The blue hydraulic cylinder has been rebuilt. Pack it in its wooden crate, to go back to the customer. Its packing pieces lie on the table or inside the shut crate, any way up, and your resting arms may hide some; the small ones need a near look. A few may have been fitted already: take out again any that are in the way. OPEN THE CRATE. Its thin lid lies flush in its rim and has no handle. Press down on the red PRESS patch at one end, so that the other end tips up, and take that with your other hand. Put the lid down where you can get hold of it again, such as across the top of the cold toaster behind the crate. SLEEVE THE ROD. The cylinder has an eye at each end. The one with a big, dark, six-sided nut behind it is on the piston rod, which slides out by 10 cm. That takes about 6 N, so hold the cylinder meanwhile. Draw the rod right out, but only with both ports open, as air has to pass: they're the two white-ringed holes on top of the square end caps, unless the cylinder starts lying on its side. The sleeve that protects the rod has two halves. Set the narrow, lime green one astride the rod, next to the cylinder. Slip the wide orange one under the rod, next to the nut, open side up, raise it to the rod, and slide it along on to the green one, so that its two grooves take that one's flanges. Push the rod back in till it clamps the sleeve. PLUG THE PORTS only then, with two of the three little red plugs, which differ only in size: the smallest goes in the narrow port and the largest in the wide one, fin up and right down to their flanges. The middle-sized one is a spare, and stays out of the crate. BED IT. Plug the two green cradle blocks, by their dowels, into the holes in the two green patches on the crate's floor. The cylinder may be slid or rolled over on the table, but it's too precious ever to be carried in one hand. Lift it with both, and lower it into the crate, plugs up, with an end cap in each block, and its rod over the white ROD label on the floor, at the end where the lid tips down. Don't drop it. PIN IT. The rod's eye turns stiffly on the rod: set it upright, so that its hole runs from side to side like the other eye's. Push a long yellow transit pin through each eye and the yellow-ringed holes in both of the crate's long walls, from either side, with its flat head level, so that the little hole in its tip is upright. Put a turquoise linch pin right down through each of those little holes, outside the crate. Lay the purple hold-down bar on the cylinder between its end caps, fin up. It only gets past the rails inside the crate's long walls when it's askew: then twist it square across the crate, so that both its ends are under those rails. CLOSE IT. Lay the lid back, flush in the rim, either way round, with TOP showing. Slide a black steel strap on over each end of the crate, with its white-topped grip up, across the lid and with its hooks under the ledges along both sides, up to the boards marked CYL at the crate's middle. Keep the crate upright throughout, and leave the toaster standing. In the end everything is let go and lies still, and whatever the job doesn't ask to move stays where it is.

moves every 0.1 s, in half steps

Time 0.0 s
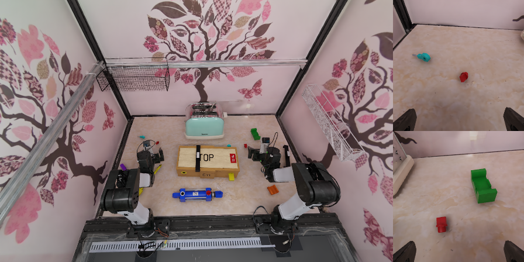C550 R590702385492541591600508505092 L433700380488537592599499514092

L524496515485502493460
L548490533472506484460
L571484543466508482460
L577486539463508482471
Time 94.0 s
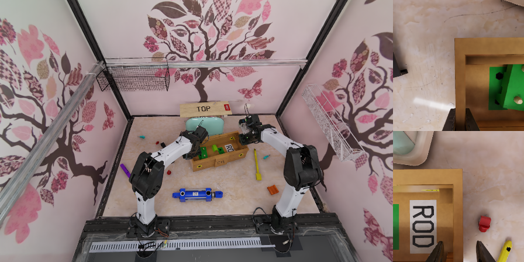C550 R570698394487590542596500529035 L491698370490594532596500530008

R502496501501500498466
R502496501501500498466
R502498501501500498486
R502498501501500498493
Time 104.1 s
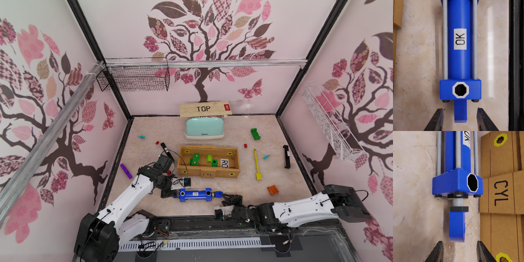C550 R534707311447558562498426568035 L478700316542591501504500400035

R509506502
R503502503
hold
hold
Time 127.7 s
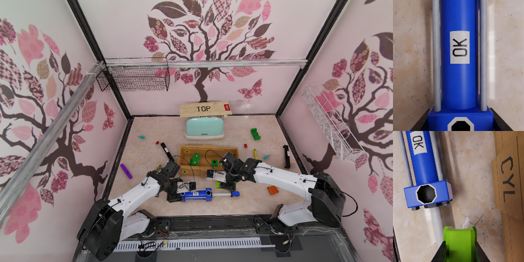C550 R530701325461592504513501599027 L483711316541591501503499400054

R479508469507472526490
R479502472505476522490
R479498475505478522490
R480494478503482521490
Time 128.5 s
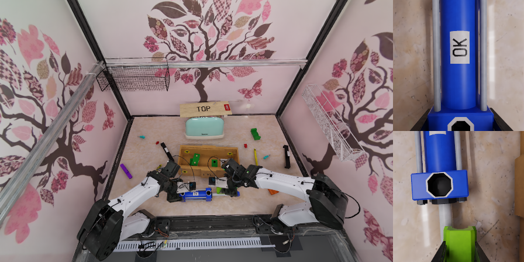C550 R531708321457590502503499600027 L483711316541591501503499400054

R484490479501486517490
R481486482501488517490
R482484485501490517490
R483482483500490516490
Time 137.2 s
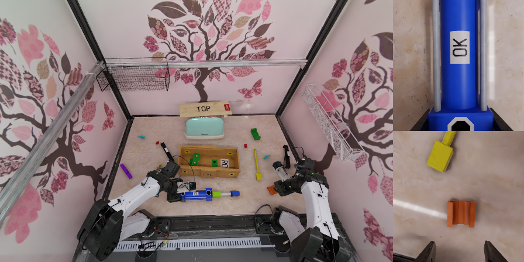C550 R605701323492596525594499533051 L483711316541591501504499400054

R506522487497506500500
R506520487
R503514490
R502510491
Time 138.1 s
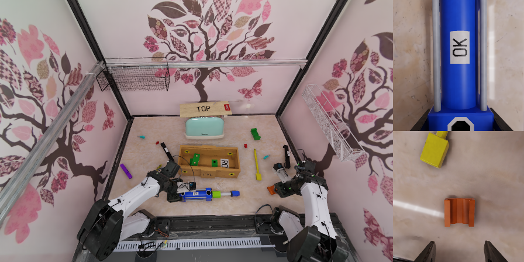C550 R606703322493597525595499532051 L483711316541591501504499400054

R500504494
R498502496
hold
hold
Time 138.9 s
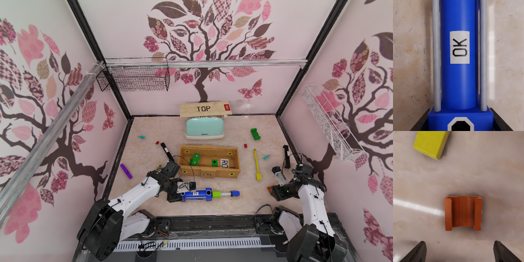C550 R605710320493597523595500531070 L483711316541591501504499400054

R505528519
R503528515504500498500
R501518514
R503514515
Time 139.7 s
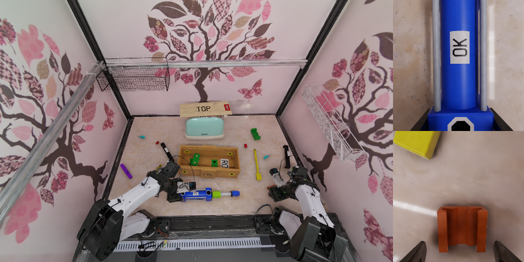C550 R605717321493597523595500531071 L483711316541591501504499400054

R501516511
R501510511
R499506510
R501502508
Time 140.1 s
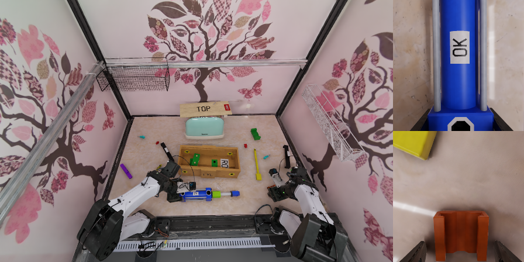C550 R605719322493597524595500531071 L483711316541591501504499400054

R499500507
R499500504
R499500504
R499500504
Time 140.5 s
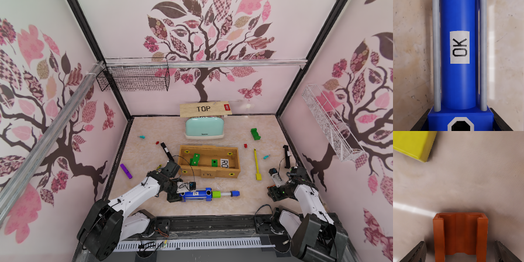C550 R605719322493597524595499531071 L483711316541591501504499400054

hold
hold
hold
hold
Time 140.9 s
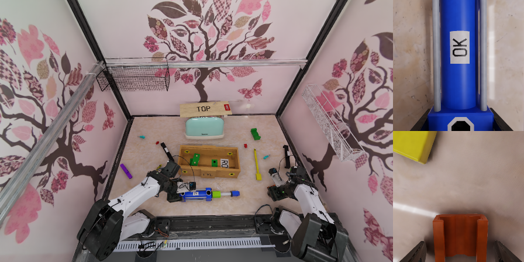C550 R605719323493597524595499530071 L483711316541591501504499400054

R500500500500500500463
R500500500500500500463
R500500500500500500480
R500500500500498500490
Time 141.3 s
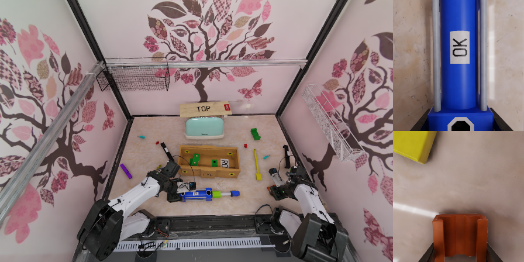C550 R605719323493597524595499530044 L483711316541591501504499400054

R500500500500498500490
R500500500500500500490
R497484497500498500490
R495468496499496502490
R484446500497484500490
R478430508500474500490
R464438509500460500490
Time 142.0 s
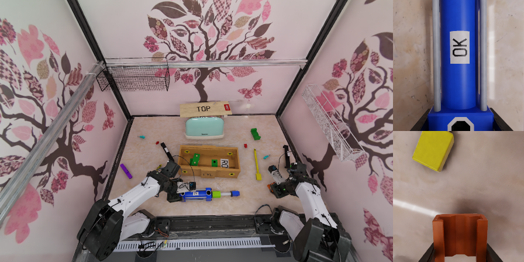C550 R603712324492597524593498538044 L483711316541591501504499400054

R458454504497454500490
R452472501496450502490
R451480503499450502490
R452486504500450503490
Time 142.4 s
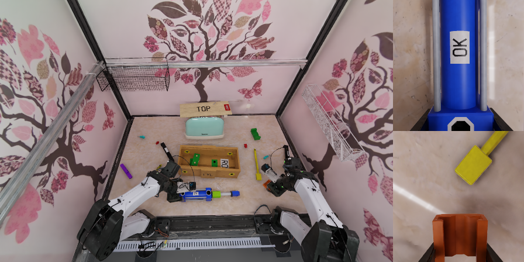C550 R598708325488597520582498557044 L483711316541591501504499400054

R449490504503450503490
R449492504502450504490
R446494505502448504490
R448494503502448504490
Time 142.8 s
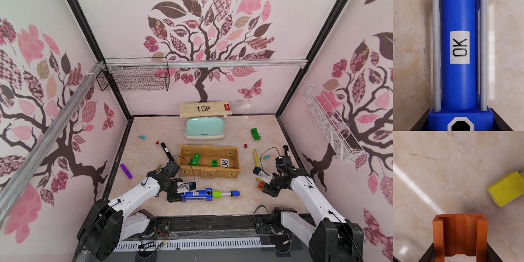C550 R589709324483598514562500579044 L483711316541591501504499400054

R446494505505448504490
R446496502506450505490
R446500499506450505490
R447504498505450507490
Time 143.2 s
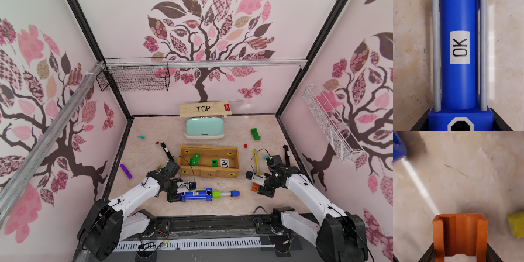C550 R582710324480598509539499592044 L483711316541591501504499400054

R447510495503450505490
R451514490502454507490
R456516487500458506490
R466516485500468506490
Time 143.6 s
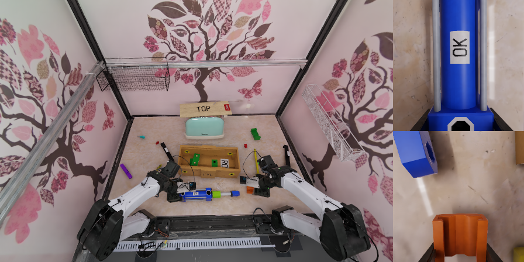C550 R575712323478597505516499599044 L483711316541591501504499400054

R472516484499474504490
R476514485499478504490
R479514488498480506490
R482512487498482506490
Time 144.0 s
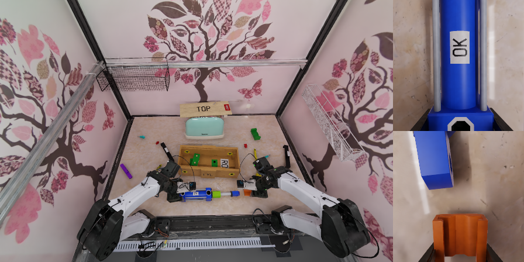C550 R572714321477597503506498600044 L483711316541591501504499400054

R483512486498482506490
R482512485498482506490
R483510486496486505490
R486506488496490505490
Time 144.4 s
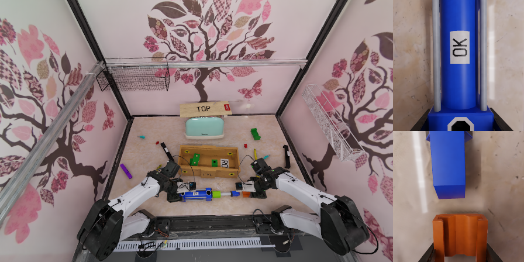C550 R570716321477597501499498600044 L483711316541591501504499400054

R492504491496494505490
R494502492496496505490
R495502491496496505490
R495502491496496505490
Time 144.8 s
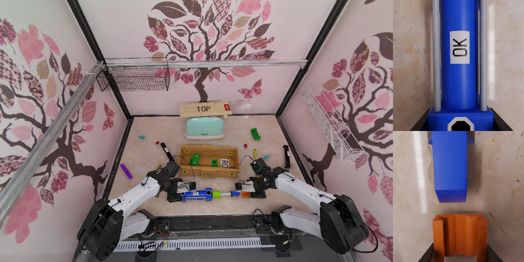C550 R570716320476597501497498600044 L483711316541591501504499400054

R498502490
R498500493
R498500496
hold
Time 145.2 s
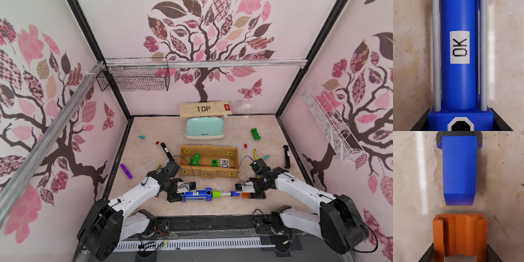C550 R569716320475597500496499600044 L483711316541591501504499400054

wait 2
R498504499498502499490
R493510499
R490514499500506497490
R487514503500508497490
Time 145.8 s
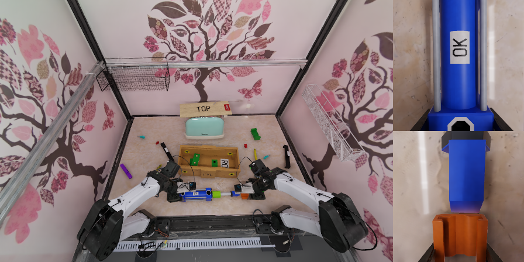C550 R568718318475597498495501600044 L483711316541591501504499400054

R485508508501508498490
R481502513504508498490
R481500513504506498490
R480498515506506500490
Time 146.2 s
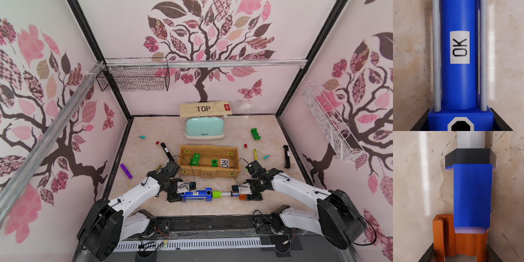C550 R565719318475597497496502600045 L483711316541591501504499400054

R482496516506508500490
R477496518507506498490
R475496518507506498490
R467496517506506500490
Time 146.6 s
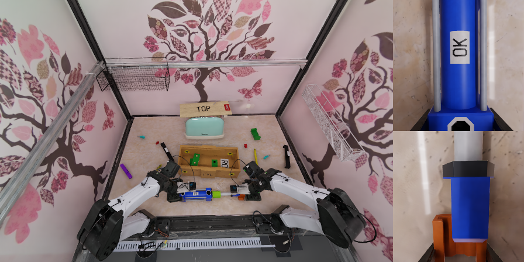C550 R563718318477597498497501600045 L483711316541591501504499400054

R452498517505504504490
R446496515505506504490
R443496515503508503490
R443496512504508501490
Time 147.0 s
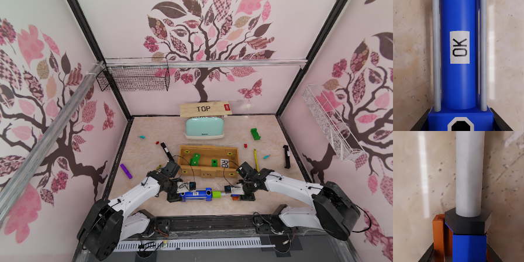C550 R555719318475597498495501600045 L483711316541591501504499400054

R443496515504510501490
R446496515506508500490
R462496515506508500490
R466496513506506500490
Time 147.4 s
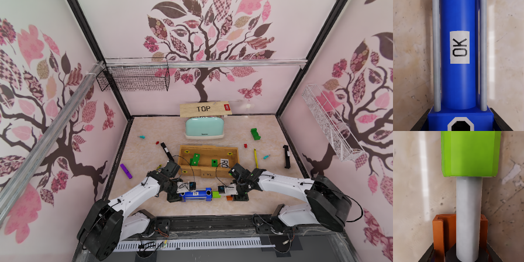C550 R548719317475597498495501600045 L483711316541591501504499400054

R467496511504506498490
R465498510
R467492511
R471488512504504501490
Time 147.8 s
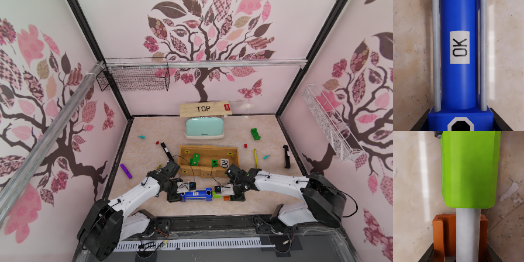C550 R544719317476597498495501600045 L483711316541591501504499400054

R478480510
R483472511
R487474510
R489480509
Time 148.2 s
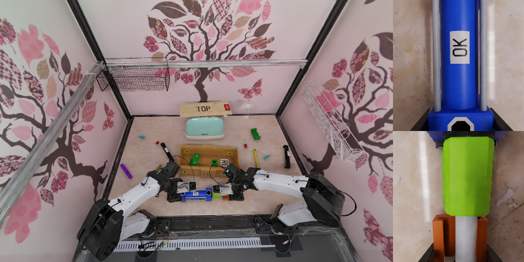C550 R543717317477597498495501600045 L483711316541591501504499400054

R491484511
R490484512506504502490
R490484512505504504490
R490484512505504504490
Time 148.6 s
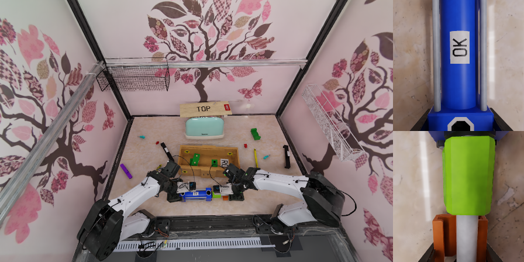C550 R543717317477597497496502600045 L483711316541591501504499400054

R490486512506502502490
R492488509
R496494507
R502498504
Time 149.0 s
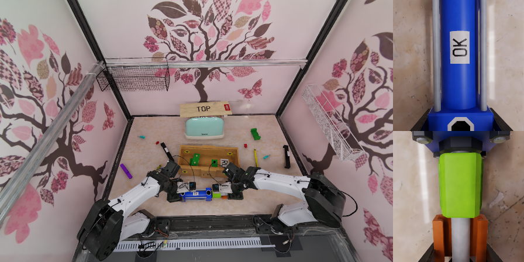C550 R542715318475597499497500600045 L483711316541591501504499400054

hold
hold
hold
hold
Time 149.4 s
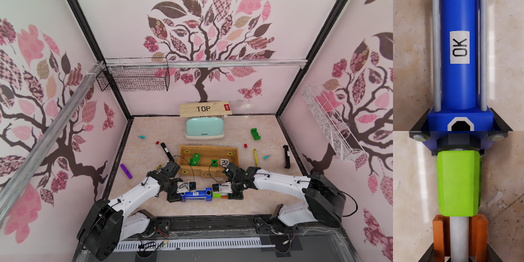C550 R542715318476597500497499600045 L483711316541591501504499400054

hold
R494500500
R486500501500502500490
R480500502
R475500502499504502490
R469500503
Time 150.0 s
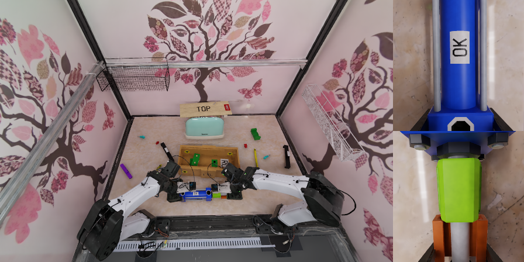C550 R541715318477597501498499600045 L483711316541591501504499400054

R465500502
R460502501
R457502501
R456502500499498504490
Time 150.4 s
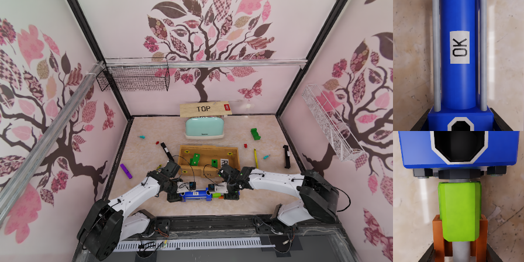C550 R537715318478597501498499600045 L483711316541591501505499400054

R459502499
R464502499
R467502499
R469502500
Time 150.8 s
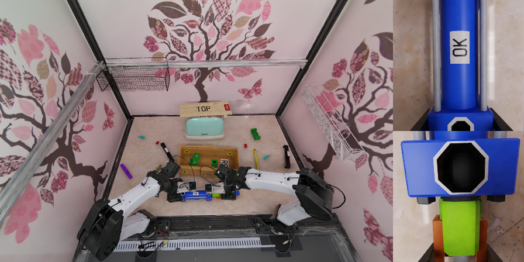C550 R534715318478598501498499600045 L483711316541591501505499400054

R466502500
R466502500
R472502500
R479502500
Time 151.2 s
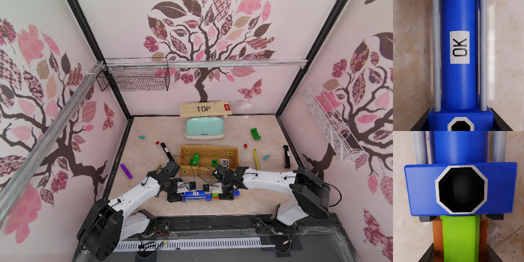C550 R531715318478598501498499600045 L483711316541591501505499400054

R482502500
R482502500
R482502500
R482502500
R484502500
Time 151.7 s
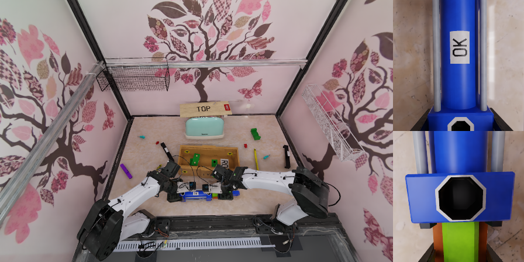C550 R530715318477597501497498600045 L483711316541591501505499400054

R490502499
hold
hold
hold
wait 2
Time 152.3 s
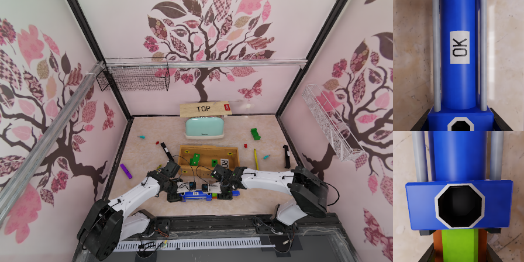C550 R529715318476597500497499600045 L483711316541591501505499400054

R500500500500500500518
R500500500500500500518
R500500500500500500513
R506502500
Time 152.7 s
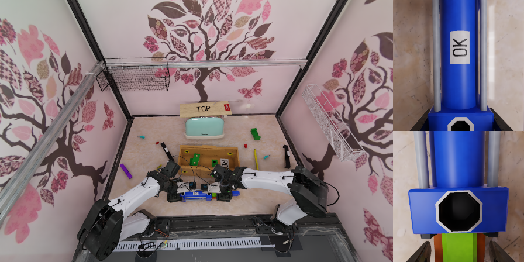C550 R528715318474597500497499600061 L483711316541591501505499400054

R508502499
R508502499
R513488497
R517474496500500494500
R521448497498498496500
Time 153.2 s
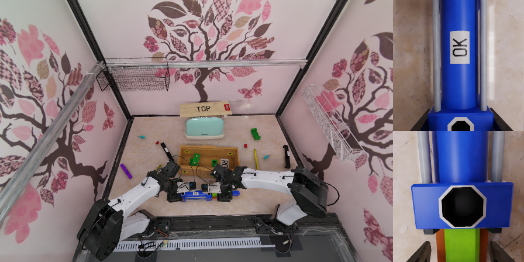C550 R529714318476597499497500600061 L483711316541591501505499400054

R521424497498494499500
R548408501498492506500
R579408506494492510500
R604438506494494513500
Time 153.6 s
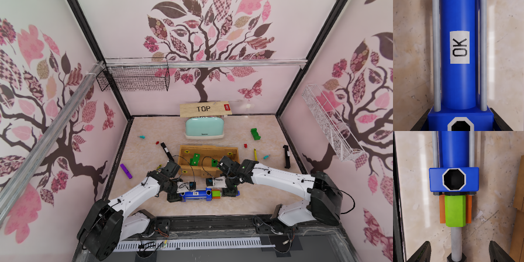C550 R534700321470595500497499600061 L483711316541591501505499400054

R605466499494492516500
R596494489494490516500
R565508481494488510500
R545518478497488510500
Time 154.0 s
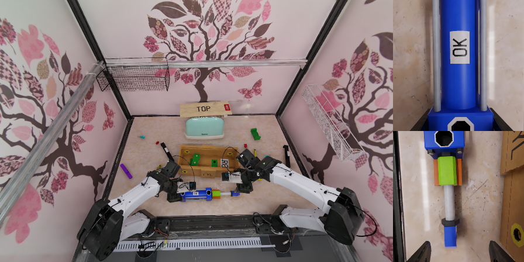C550 R548697322463593500498500600061 L483711316541591501505499400054

R533524476498490512500
R536528478498494512500
R530522486501496511500
R521516491504494511500
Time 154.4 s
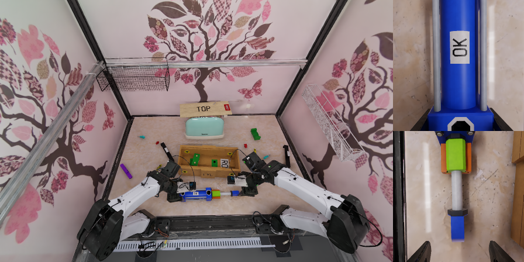C550 R553701320459591498498501600061 L483711316541591501505499400054

R516514493502496510500
R515514492502496510500
R515514492501496508500
R516514490502496507500
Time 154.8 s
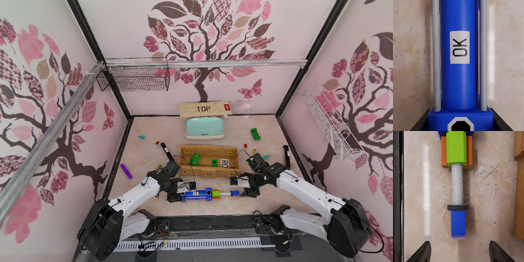C550 R555703320457590498497501600061 L483711316541591501505499400054

R515514492502498507500
R511510491502498507500
R506506492
R504504493
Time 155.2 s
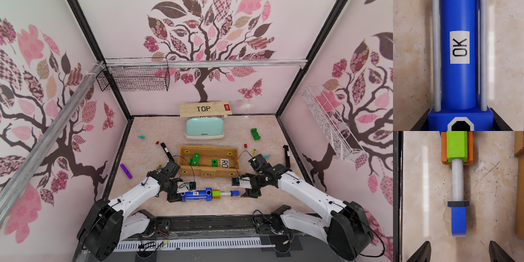C550 R557704320455589499497500600061 L483711316541591501505499400054

R504504493
R504504493
R504504493
R504504493
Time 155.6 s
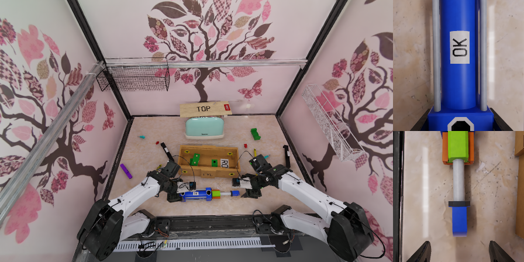C550 R557704319454589499497499600061 L483711316541591501505499400054

R502502494
hold
hold
hold
hold
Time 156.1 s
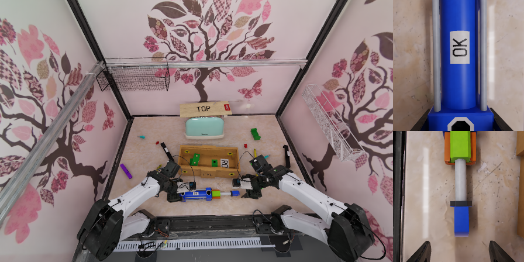C550 R557704319453589499496499600061 L483711316541591501505499400054

R492518501498500499475
R485532503498500499475
R479540503500502500486
R479532506
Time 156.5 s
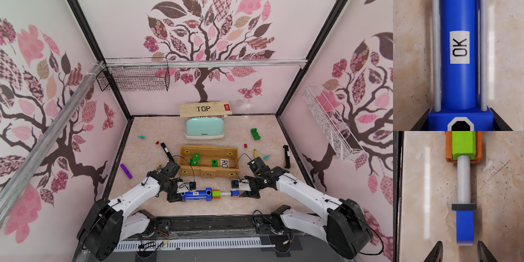C550 R556709318454589497496501600037 L483711316541591501505499400054

R481522510
R481518513
R484520510
R486520507503502497500
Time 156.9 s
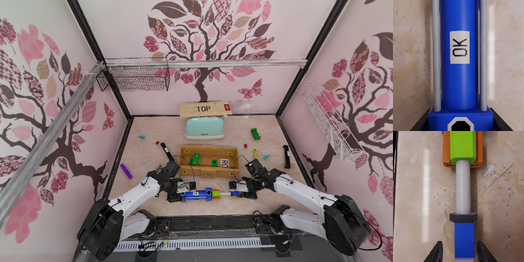C550 R553711318452588498496500600037 L483711316541591501505499400054

R489520507
R491520508
R492518509
R495514509
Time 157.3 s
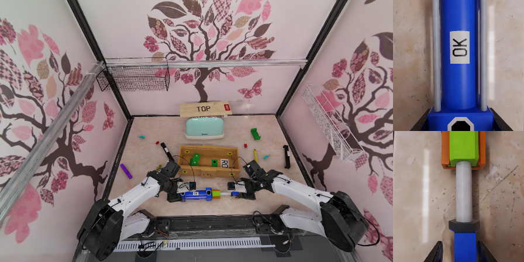C550 R552714318452588498496500600037 L483711316541591501505499400054

R496508507
R499506507
R500506506
R502508504
